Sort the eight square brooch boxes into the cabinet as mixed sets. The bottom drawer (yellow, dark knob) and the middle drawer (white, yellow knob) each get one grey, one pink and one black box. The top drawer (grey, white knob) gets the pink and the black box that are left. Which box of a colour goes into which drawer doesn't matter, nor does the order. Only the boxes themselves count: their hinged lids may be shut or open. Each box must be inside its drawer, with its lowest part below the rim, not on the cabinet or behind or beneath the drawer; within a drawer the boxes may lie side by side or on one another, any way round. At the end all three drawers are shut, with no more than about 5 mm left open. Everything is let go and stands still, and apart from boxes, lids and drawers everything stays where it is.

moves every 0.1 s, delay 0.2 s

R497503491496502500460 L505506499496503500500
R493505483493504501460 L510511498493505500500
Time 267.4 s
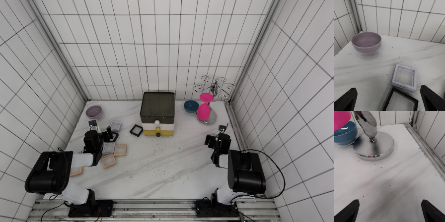C550 R575714377520550585598499478093 L400702384484534592598492520092

R484499476492505501476 L519512499489509500500
R475490473493505500500 L526510501488512500500
R473487472493505500500 L531505504489515500500
R472488477493505499500 L533500505490516500500
R472493481493505499500 L533499505490516501500
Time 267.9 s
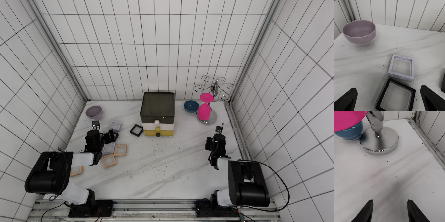C550 R565709371519553583598498479051 L406708382491546588599493513092

R470492487494505499500 L534499505490517501500
R481489494497505499500 L526497504492513501500
R481483498499505499500 L525498503492513501500
R477481500500505500500 L527499503491513502500
R468479501500503500500 L532499504491515502500
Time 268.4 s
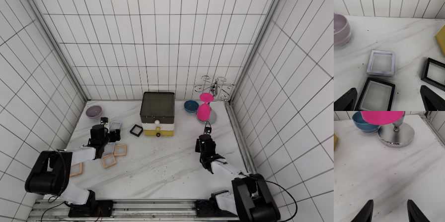C550 R552707366518559579598496481051 L416709384505556582600493498092

R474482501 L527500504493513502500
R477486500499504499500 L525504502491513503500
R475489498497504498500 L526507501490514504500
R467487498497502498500 L530505503489515504500
R475487499 L526503503492513503500
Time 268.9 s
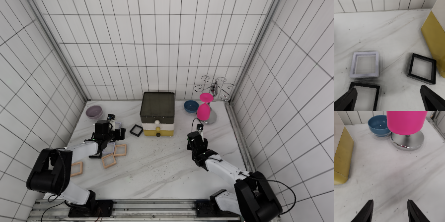C550 R538701367516560579599496484051 L425708385516564575599495484092

R477488499498503499500 L525504503492513503500
R475489498497503498500 L526504503492513504500
R466486499497501498500 L531503506492515504500
R474488499 L526501504493513503500
R476489498498502498500 L523506504494512503500
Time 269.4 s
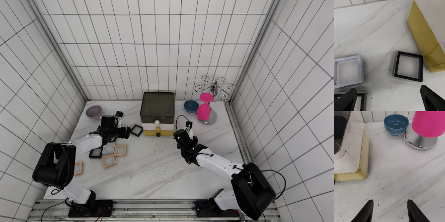C550 R522696366512562577599496488051 L435708387524571566595496470092

R475489498498502498500 L522511504494511503500
R466486498498501498500 L526514507494512504500
R475488499499502498500 L522511505496510503500
R476489499498502497500 L516506504498507502500
R475489499498502497500 L510504503499505501500
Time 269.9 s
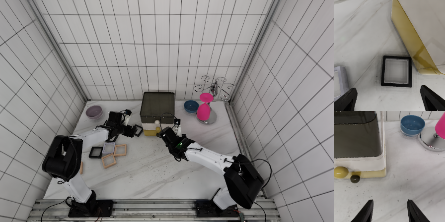C550 R507692366508564576600497492051 L443712390529576558591497459092

R467486500498500497500 L509503506500504500500
R473488499 L509502506500503500500
R479491503500501497500 L508501504
R483494506500502497500 L508498504
R483494509501501497500 L506497504
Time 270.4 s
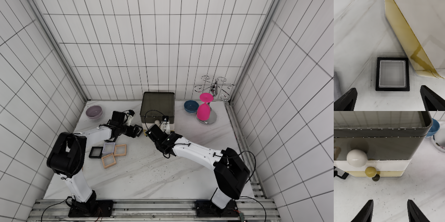C550 R494688366506566575600497495051 L445714390529578556590497457092

R484493508 L505497505
R487493506 L505497505
R490494505501501498500 L504498503
R493495504 L503500501
R495496504 L502501500
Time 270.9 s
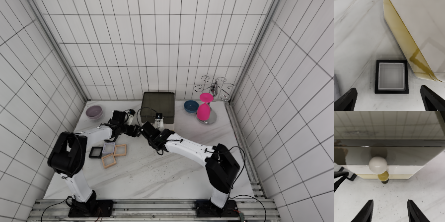C550 R487686369505567574600497497051 L446713391530577556590497456092

R495497505502501498500
R494497506
R494497506
R494495507502501499500
R496495505
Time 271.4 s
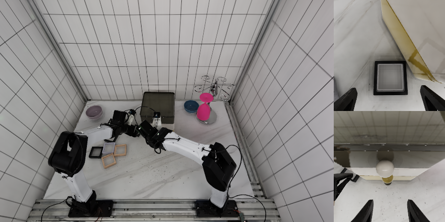C550 R485686370505567574600497497051 L446713391531577556589497455092

R499496503
R500497502
R500498502
R500498502
R500498502
hold
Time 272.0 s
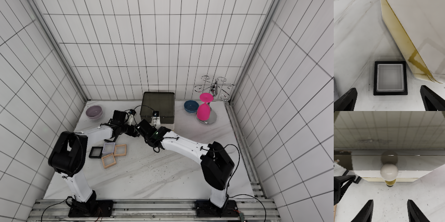C550 R483685371504566575600497496051 L446713391531577556589497455092

hold
hold
hold
hold
hold
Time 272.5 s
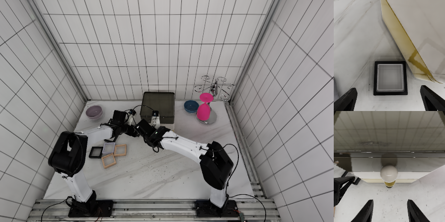C550 R484685372506565575600496496051 L446713391531577556589497455092

hold
R498500504501499501500
R497499509502498501500
R497500520503498501500
R497500530504498501500
R498501533503499501500
R501500533
R500498522
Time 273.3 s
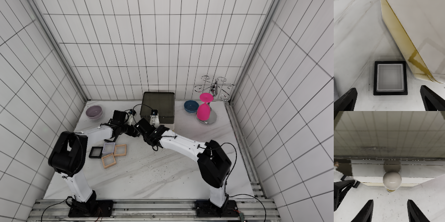C550 R483686377507563577600494496051 L446713391531577556589497455092

R498497514501499503500
R497497507500499503463 L501504502502501500500
R496498506500498503463 L503509504503501499500
R497500504500499502481 L503518504503502499500
R498500504500499502486 L503526502502502499500
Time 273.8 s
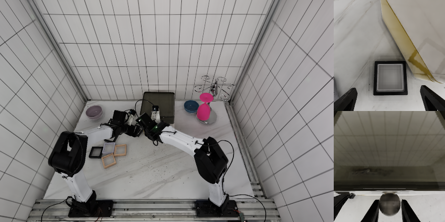C550 R484686382507562578600494495029 L447714392531577557589497455092

R498500504500498502486 L502531498
R498500504500499502486 L501530498
R499501500499499502490 L500524498501501500500
R500502496498500502490 L500520499
R500503482496501502490 L500515499
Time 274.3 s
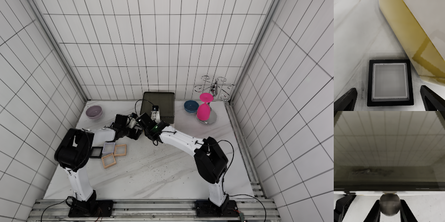C550 R484686382507562578600494495029 L447724392531577555589497454092

R501504468495501502490 L500514498
R503505454493502502490 L500512497
R505506443492502502490 L499512497
R506505449492502502490 L499510496
R506505449491502502490 L499509496500501501466
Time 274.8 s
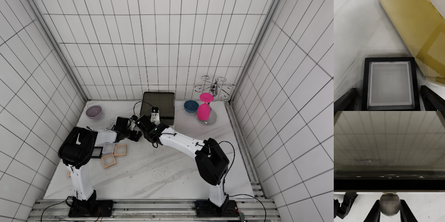C550 R483686375508564577600494495029 L447728392532576556589497454092

R506505448491502502490 L498510494498500501466
R507505453491503501490 L498510494498500501482
R507505449491502501490 L498510494498500501490
R507505447491502502490 L498510494498500501490
R508505454492502501490 L498510494498500501490
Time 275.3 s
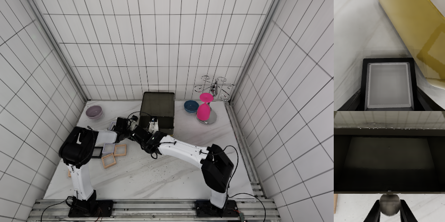C550 R482686361508567573600494495029 L447728392532576557589498454069

R507504457493501501490 L496497487495500501490
R506503461493500501490 L493484480493499502490
R506503468494500502490 L493483479492499502490
R506503474494500502490 L492471478495499501490
R505503481495500502490 L492461482499498500490
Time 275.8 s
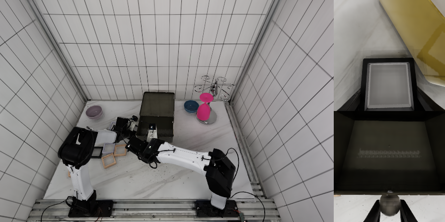C550 R481686349507570571600494495029 L446727389531579553589497454069

R505503483495499501490 L491452482
R505502484495499502490 L492458486501497499490
R505502485495499502490 L491460484501497499490
R505502485496499502490 L489462481501496499490
R505502486496499501490 L487457477502495498490
